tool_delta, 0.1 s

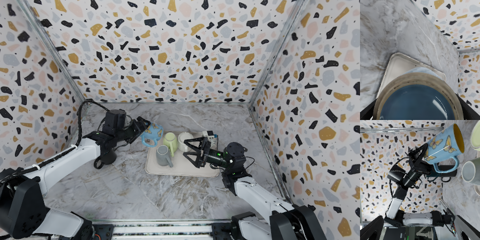R 37 565 322, -94 1 33, 0 100 -2, 94. L -167 616 459, 45 60 67, 67 -72 19, 84. Camera 792, 1 77 64, 100 -2 0

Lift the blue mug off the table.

R497497506500500499501 L492547468471499491459
